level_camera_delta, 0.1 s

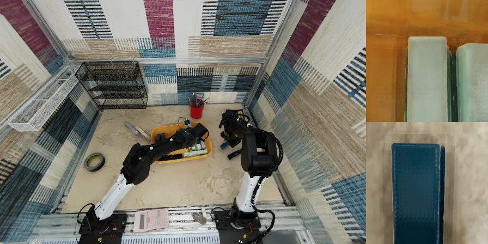R 289 765 455, 29 94 15, 51 -2 -86, 61. L 45 756 472, 8 81 57, 97 -19 14, 25. Camera 794, -1 78 63, 100 1 0

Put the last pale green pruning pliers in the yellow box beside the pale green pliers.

R500498502501500500501 L497501501500500500475
